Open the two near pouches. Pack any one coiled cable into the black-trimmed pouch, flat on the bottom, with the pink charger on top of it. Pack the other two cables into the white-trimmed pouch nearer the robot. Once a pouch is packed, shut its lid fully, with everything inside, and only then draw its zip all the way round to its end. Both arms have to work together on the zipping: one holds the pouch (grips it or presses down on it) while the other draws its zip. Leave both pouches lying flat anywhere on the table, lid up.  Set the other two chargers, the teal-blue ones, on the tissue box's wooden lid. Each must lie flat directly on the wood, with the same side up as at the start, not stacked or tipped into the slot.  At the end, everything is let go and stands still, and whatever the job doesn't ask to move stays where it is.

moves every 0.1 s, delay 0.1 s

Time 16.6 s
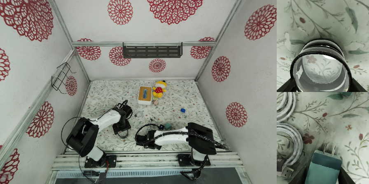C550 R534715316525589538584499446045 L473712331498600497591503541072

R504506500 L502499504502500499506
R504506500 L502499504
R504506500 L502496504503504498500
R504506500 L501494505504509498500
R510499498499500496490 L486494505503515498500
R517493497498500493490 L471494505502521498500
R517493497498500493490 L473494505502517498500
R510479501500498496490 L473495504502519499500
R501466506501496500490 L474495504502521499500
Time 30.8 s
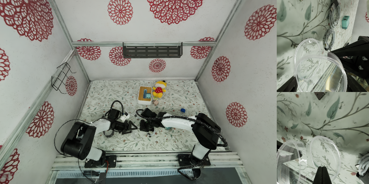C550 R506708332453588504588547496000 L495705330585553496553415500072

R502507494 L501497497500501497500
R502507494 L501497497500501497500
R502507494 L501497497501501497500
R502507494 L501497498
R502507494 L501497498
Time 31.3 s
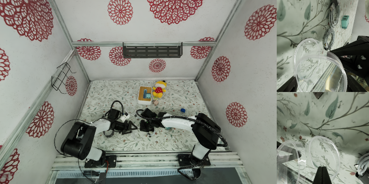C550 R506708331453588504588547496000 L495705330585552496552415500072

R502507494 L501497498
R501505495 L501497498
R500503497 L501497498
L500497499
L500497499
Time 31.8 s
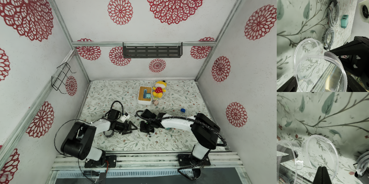C550 R507710330454589503589546495000 L495705329586551495551414500072

L500497500
L500498500
L500497501
L500497501
L500498501
L500497501
L500497501
L500498501
L500498501
L500497501
L500498501
L500498501
L500497501
R499506494 L500497501
R498512488 L500498501
R498517489 L500498501
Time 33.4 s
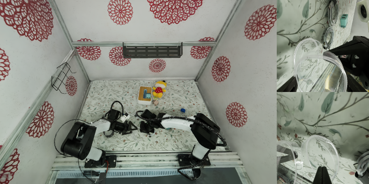C550 R507711328455589501589545496000 L495705329586551495551414500072

R498518496 L500497501
R496516504502502502500 L500497501501500500514
R496515506503502502500 L500498501501500500513
R497511505502502501500 L499498501501500500508
R499508504 L499498501
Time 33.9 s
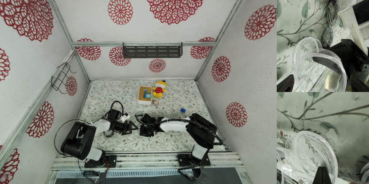C550 R505717326453588501588547496000 L495705329586550495550414500084

R503508502 L488490502501500502500
R505508501 L476482502501500503500
R506508500 L470472503501500509500
R506508500 L471466501501502514500
R506508500 L472470495500503520500
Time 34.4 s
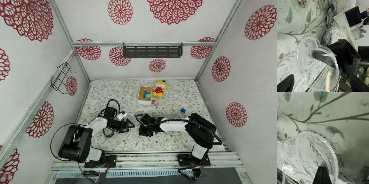C550 R505717327452587502587548496000 L489697332584554498554416498084

R506508500500501497500 L468478491499503525500
R502506500500501497515 L471492489503505521500
R499504500500501497515 L475501489509509516495
R497502500500501497528 L479506491514513511492
R499504500499501495517 L482505496518515509494
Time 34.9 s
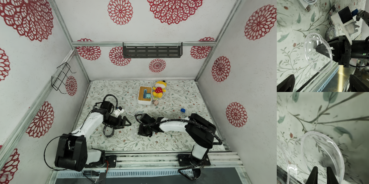C550 R502716327449586503586551496021 L481691331573568498567427486078

R499504500499501494525 L483505498521516507494
R499505500499502493516 L484506499522516506495
R499505500499502493524 L484508498522516506493
R500505500499502493516 L485509499522517506495
R500505500499502493524 L485509501523517505494
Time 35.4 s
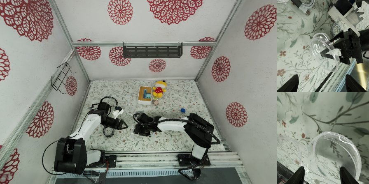C550 R498713327449586503586551497060 L477692331571571503565437457068

R500505500499502493516 L485508503524517505500
R500505500499501494525 L485508503524517505493
R500506500499501494517 L485507503525517505495
R503507500499501494509 L485507503525517505494
R507510500499502493500 L486508502525518504500
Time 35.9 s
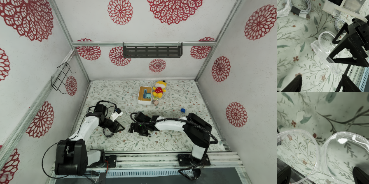C550 R494711327449586502586551497092 L472695331570571509555454430059

R508495500499502494464 L488507502523517504493
R509480500499502494464 L489506502521516503495
R507468501500501496481 L492503502518514502500
R504463505504494499495 L491503502519514502500
R507465506507487500495 L491505500519515502500
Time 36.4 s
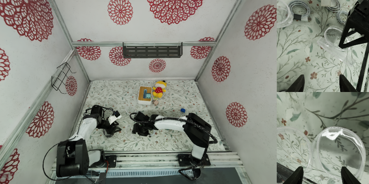C550 R497710326456590500590544495054 L468698333570570515543476413052

R510471506509479500500 L490506500521517502492
R510475506510475500500 L491506500521518501492
R511478506510472500504 L495504500516514500495
R510479505511471501500 L498502498510509500500
R510481505511470501505 L501499498505505499500
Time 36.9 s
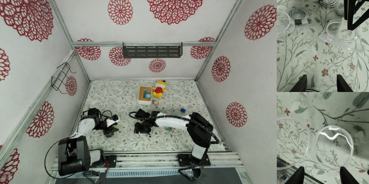C550 R502707327461592495589539523055 L464700334571568519528498404044

R511483505511470501500 L501499498502503499500
R511483506510470501505 L501499498
R511483506510469501500 L500499497
R511484506510469501500 L500499497
R512486505510469500500 L500499497
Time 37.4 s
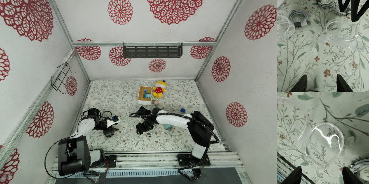C550 R507706328466594491577533555061 L464700334571568519526501403044

R513488504510470500505 L501499497
R513489504509470500505 L501499497
R513490506510470499505 L501499497
R513490507510470499500 L500499497
R513490508510470499500 L500499497
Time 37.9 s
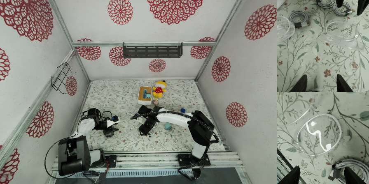C550 R512706328473595488553525581067 L464700334571567519526501403044

R514491507510470499500 L500500497
R514492507510470498505 L500500498
R514492507510470498505 L501500498
R513492507510471498505 L500500498
R512492508510471498500 L500500498
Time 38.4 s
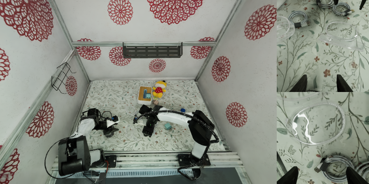C550 R517707329480597489522516596073 L464700334571567519526501403044

R511492508510471498500 L500500498
R511491507510471498500 L501500498
R511491507510471498505 L500500498
R511492506509471498505 L500500498
R511493505507477499500 L500500498
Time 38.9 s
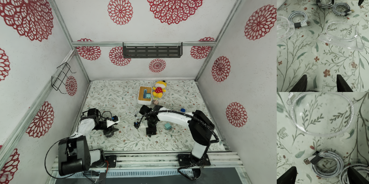C550 R520707331486599493489505599078 L464700334571567519526500403044

R511495504505484499500
R511497503503490500500
R511497503502494500500
R511496504502496501500
R509495504503497502500
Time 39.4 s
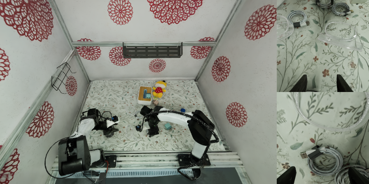C550 R524710331490599493475504597078 L464700333572567518526499403044

R506493504503497502500
R503489504503498503500
R500487505502499503500
R501487504502499503500
R501487504502500503500
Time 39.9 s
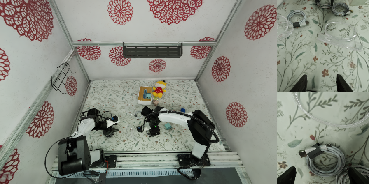C550 R525711331491599494473504596078 L464700333572567518526499403044

R501487503502500503500
R501487503502500503500
R501487503502500503500
R501487503502500503500
R502487503
R502487503
R502487503
R502488503
R502488503
R502488503
R502488502
R502488502
R502489502
R502492501
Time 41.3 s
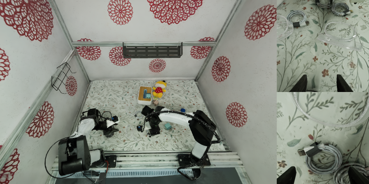C550 R525710332489599495473502596078 L464700333572567518526499403044

R502493501
R502493501
R502493500
R502493501
R502493500
R502493500
R503495502500497501500
R505497503500495501500
R506498504500494501500
R506500504499493501500
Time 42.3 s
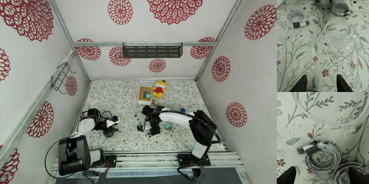C550 R526710333489599495471501596078 L464700333572567518526499403044

R503503503499493501500
R502505501499495502500
R501506499499496501500
R501508498498497501500
R499508499
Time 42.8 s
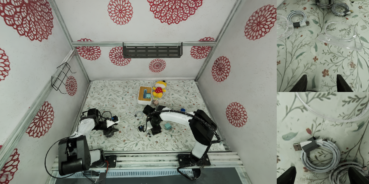C550 R527711333488599496465500594078 L464700333572567518526499403044

R499509499
R500511499
R500511499
R500510499
R500510498
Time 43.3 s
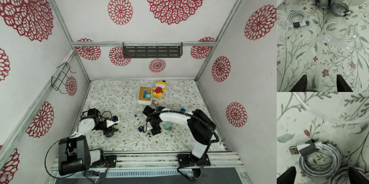C550 R526714334488599496464500593078 L464700333572567518526499403044

R500510498
R500511498
R500511498
R500511498
R500511498
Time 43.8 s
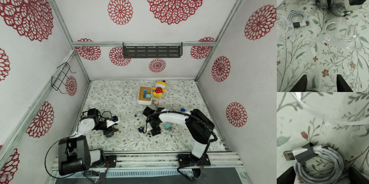C550 R527717334488599496464500593078 L464700333572567518526499403044

R500508498
R500500500500500500500
hold
R500499500
R501498501
R501497501
R501497500
R500496500
R500497500500500500473
R500496501500500500473
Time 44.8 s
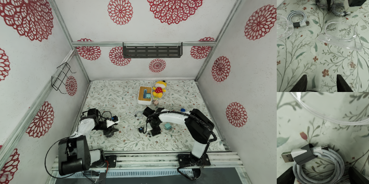C550 R527718334488599496464500593066 L464700333572567518526499403044

R500496501500500500485
R500496501500500500495
R500496501500500500495
R500497501500500500495
R500496501500500500505
R499496501
R497478501
R495459501
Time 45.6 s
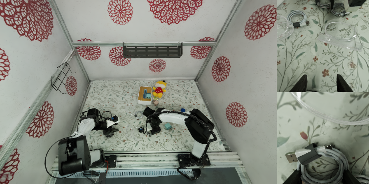C550 R527717334489599496464500593056 L464700333572567518526499403044

R484456499500506505500
R477461496499512510500
R470475490497517512500
R462485486495520514500
R456488487495522516500
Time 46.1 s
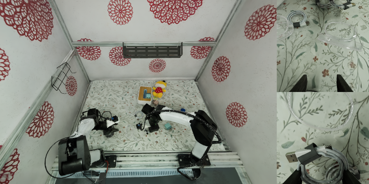C550 R520708333482598498476498597056 L464700333572567518526499403044

R455488491496522518500
R463490494496518515500
R469492495496517515500
R472492496497516514500
R474493495497515514500
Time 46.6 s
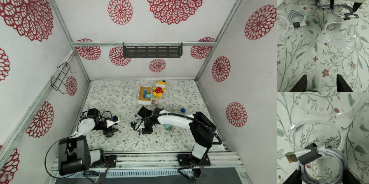C550 R509707331468595501498499600056 L464700333572567518526499403044

R478490497498511512500
R481491499499508510500
R484493499500505508500
R485496498500502507500
R487499497500501506500
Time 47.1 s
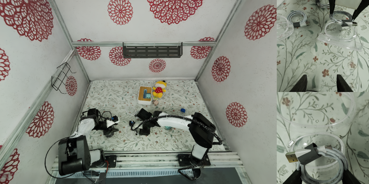C550 R505708330462593503508500600056 L464700333572567518526499403044

R488501497500501505500
R488502497500501504500
R490502497499501504500
R491501498499500503500
R494502499
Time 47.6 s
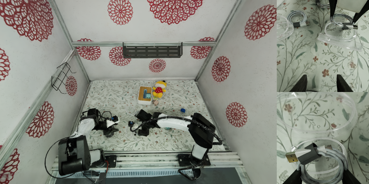C550 R503708330460591504509499600056 L464700333572567518526499403044

R494502499
R494502498
R494502499
R494501499
R494501499
R494501499
R494501499
R494501499
R494501499
R495501499
R495499499
R496498499
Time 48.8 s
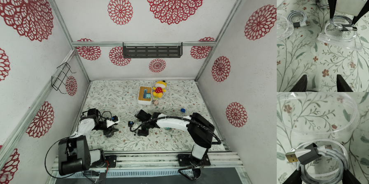C550 R502709330459591503509500600056 L464700333572567518526499403044

R497499499
R498499499
R498499499
R498499499
R498499499
R498499499
R498499499
R498499499
R498499499
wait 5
R497501500501499501500
R495503499501498502500
R494504498502497502500
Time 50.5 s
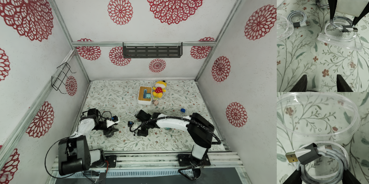C550 R501709329458591503509501600056 L464700333572567518526499403044

R498507499501497502500
R502509499
R504511500
R507510501
R508508502501499500500
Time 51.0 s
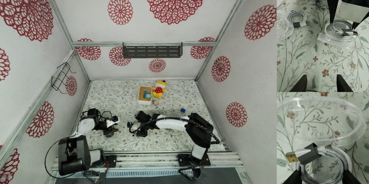C550 R499711329456590503507500600056 L464700333572567518526499403044

R510509502
R509509501
R508508502
R508507502501499500500
R508507502501500499500
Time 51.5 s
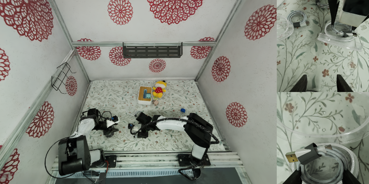C550 R501714328456590502506500600056 L464700333572567518526499403044

R509508502
R508507503
R508505502500500498500
R506502501
R507502501
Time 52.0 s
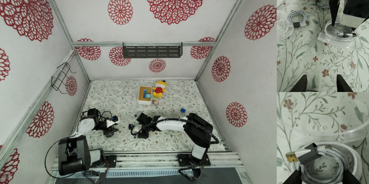C550 R502715327456590502506500600056 L464700333572567518526499403044

R507502501
R507502501
R507502501
R507502501
R507502501
R506502501
R506502501
R505502500
R505502500
R500500500500500500500
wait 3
R500500500500500500514
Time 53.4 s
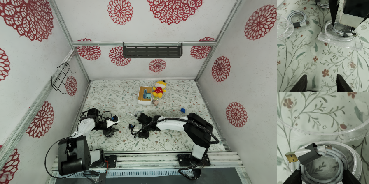C550 R502715328456590502506501600056 L464700333572567518526499403044

R500500500500500500511
R500500500500500500506
hold
hold
hold
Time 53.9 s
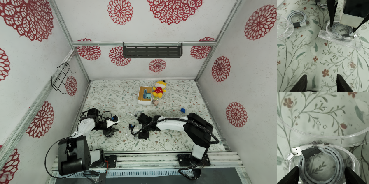C550 R502715327456590502506501600067 L464700333572567518526499403044

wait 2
R500489500
R500478500
R505466504500501499500
R508455509501501498500
R518461518501502496504
R529474522501502493500
R536489520499503490500
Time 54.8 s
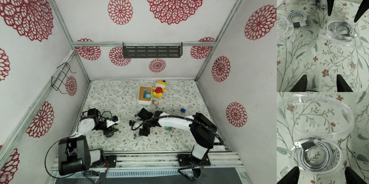C550 R506705332460591502509501600070 L464700333572567518526499403044

R540495520499502487500
R538493521500502488500
R534493522501501489500
R534496521500501488509
R531498518500501487509
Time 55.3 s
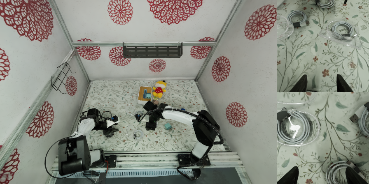C550 R521704341473596502514502599074 L464700333572567518526499403044

R527500516499501488505
R524501512499501489500
R520501509499500491500
R516502508499500493500
R512503507500499495500
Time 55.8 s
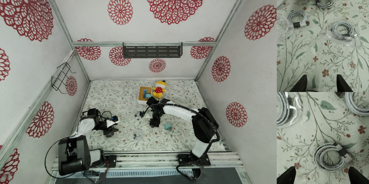C550 R529705346483599501516501599079 L464700333572567518526499403044

R509504506500499496500
R508504506500499497500
R508505505500500497500
R509506506500500497500
R507506504500500497500
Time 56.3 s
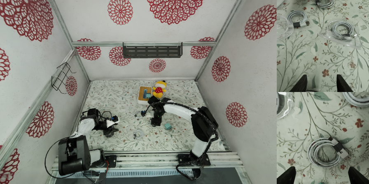C550 R532706348485599501517501599079 L464700333572567518526499403044

R505505503
R503504501
R503504501
R502503501
R502503501
R502503501
R502503501
R502503501
R502503500
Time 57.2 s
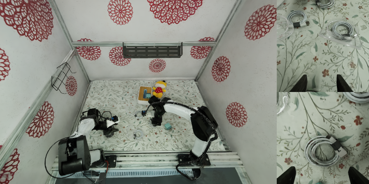C550 R533707349487599501516501599079 L464700333572567518526499403044

hold
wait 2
R500502501
R499505503
R498506503
R498507504
